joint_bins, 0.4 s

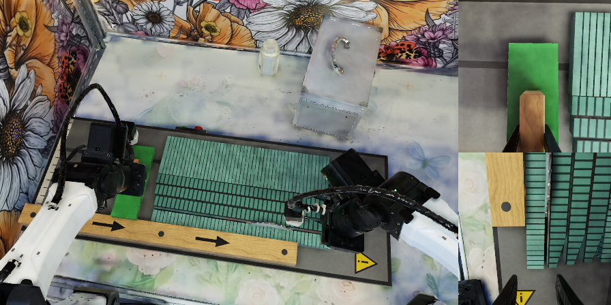R joints 38 74 57 -63 -10 -44, 171 -135 134, 3 24 -97, 99 -13 0, 38. L joints -5 75 47 -38 -1 1, 293 281 102, 42 -2 -91, -10 -99 -2, 20. Camera -37 37 896, 45 3 -89, 3 -100 -2

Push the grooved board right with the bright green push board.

128 128 128 128 128 128 103 130 134 120 140 128 129 0
